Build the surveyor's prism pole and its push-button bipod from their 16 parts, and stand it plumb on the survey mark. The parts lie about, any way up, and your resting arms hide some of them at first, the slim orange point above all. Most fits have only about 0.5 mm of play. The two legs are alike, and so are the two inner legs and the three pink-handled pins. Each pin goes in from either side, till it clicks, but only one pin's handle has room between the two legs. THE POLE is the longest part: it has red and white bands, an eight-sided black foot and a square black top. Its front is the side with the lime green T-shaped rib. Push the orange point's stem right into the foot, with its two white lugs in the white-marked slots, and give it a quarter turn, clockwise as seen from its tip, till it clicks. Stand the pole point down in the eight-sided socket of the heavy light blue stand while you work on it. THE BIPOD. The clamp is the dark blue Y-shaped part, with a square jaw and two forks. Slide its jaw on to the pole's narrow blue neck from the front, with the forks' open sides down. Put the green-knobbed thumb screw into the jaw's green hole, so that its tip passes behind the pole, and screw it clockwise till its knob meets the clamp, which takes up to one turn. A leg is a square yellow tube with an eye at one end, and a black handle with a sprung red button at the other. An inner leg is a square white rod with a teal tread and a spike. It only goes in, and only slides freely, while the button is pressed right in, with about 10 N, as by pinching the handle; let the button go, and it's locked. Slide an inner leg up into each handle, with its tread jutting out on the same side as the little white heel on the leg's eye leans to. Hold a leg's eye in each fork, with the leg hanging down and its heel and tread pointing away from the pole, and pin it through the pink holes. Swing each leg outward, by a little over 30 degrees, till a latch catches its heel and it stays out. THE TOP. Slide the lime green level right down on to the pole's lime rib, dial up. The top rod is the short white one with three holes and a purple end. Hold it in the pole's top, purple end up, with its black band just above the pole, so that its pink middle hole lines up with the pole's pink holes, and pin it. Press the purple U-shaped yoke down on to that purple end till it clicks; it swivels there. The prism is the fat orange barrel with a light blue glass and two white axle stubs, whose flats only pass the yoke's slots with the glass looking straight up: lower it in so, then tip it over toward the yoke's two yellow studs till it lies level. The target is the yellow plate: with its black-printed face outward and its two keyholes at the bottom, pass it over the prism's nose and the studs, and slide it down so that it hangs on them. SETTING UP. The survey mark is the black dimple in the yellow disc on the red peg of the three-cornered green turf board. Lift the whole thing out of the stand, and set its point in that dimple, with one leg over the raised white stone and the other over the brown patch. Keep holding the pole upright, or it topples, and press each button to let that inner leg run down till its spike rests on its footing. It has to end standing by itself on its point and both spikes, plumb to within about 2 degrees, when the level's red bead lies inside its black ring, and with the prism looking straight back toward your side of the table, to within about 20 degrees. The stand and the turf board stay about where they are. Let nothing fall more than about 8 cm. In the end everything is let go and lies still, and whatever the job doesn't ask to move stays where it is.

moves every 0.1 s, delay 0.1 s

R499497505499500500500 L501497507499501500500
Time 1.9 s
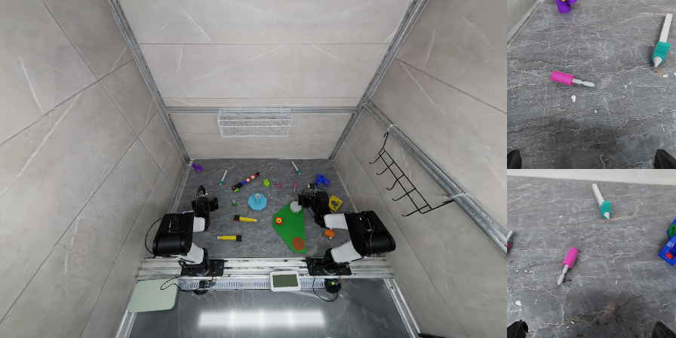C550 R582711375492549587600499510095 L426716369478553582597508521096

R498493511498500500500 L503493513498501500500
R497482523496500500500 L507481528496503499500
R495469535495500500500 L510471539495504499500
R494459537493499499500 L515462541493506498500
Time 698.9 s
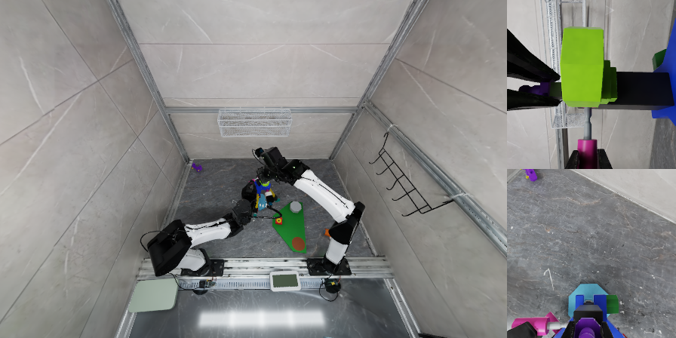C550 R508653371462573556583501556019 L498661363517498599499600502013

R498488499503498502490
R498489500503499502490
R498490500503499502490
R498490500503499502490 L499502500
R498491500503499502490 L499502500
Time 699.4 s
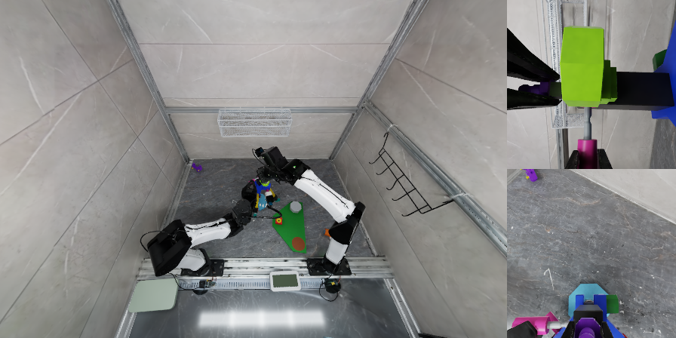C550 R508653371461573556583501556019 L498660363517498598500600502013

R498491500503499502490 L499502500
R498492500503499502490 L498503500
R498492500502499502490 L498503500
R498492500502499502490 L498503500
R498492500502499502490 L499503500
R498493500502499502490 L499503500
R498494500 L499504500
R498495500 L499505500
R498496501 L499505500498499502490
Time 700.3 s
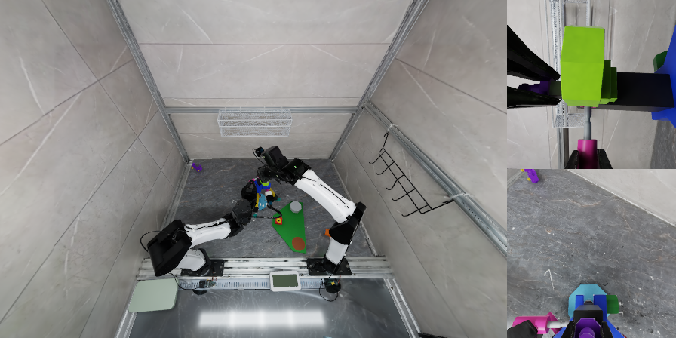C550 R508652371461572557583501556019 L498659363517497598501600503013

R498497501 L499506500498499503490
R498498501 L499507500498499503490
R498499501 L498507500498499503490
R498499501 L498507500498499503490
R498499501 L498508500497499503490
R498499501 L498508500497499503490
R498500501 L498508500497499504490
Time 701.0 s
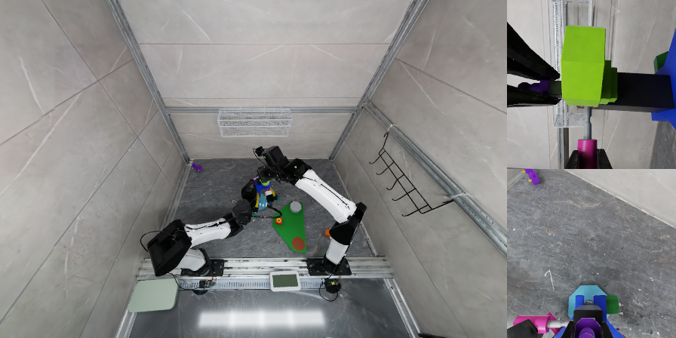C550 R508651371460572557583500556019 L498659363517496598503600503013

R498501501 L498508500497499504490
R498502501 L498508500497499504490
R498504501 L497509499497499504490
R498506501 L497510499497499505490
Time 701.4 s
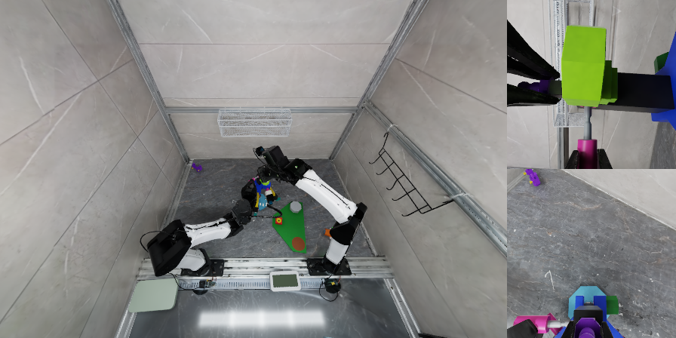C550 R508650371460571558582500557019 L498658363517496598503600504013

R498506501 L497510499497499505490
R498507501 L496510499497499505490
R498508501 L496510499497499505490
R498509501 L496510498497499505490
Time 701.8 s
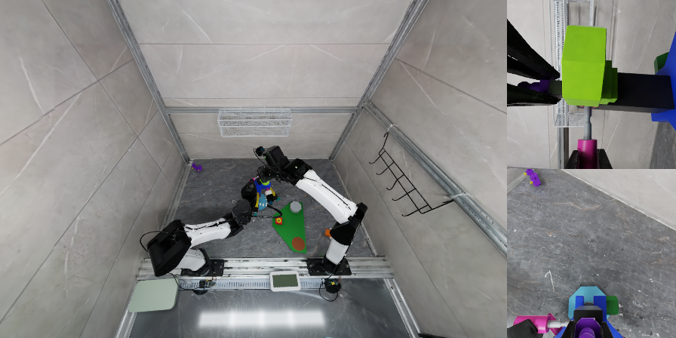C550 R508650371460571558582500557019 L498658363517496598503600504013

R498510501 L496510498497499505490
R497510501 L496510498497499505490
R497510502 L495510498497499505490
R497510502 L495510498497499505490
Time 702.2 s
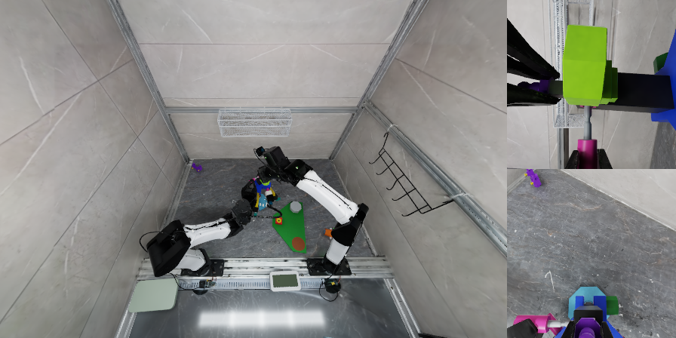C550 R508650370459571558582500557019 L499658363518496598503600503013

R497510502 L495510498497499504490
R497511502 L495511498497499504490
R498510503 L495510499498499504490
R498509503 L496509499499499503490
